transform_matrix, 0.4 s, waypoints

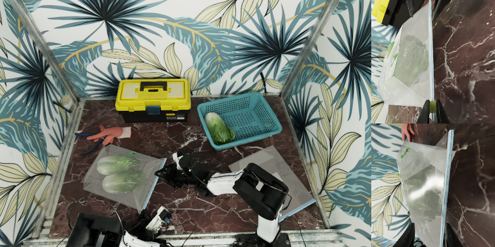R 258 94 82, 24 86 -45, -16 -42 -89, 37. L 114 149 66, 89 16 -43, -26 -61 -75, 8. Camera -97 2 996, 56 -2 -83, -3 -100 1
right matrix: 0.956 -0.163 0.243 0.258 -0.290 -0.421 0.859 0.094 -0.038 -0.892 -0.450 0.082; gripper: 0.037
left matrix: 0.381 -0.261 0.887 0.114 -0.780 -0.606 0.157 0.149 0.496 -0.752 -0.434 0.066; gripper: 0.008

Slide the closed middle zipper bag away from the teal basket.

right matrix: 0.950 -0.196 0.243 0.264 -0.307 -0.444 0.842 0.101 -0.057 -0.874 -0.482 0.062; gripper: 0.038
left matrix: 0.382 -0.259 0.887 0.114 -0.779 -0.607 0.157 0.149 0.498 -0.751 -0.434 0.066; gripper: 0.000
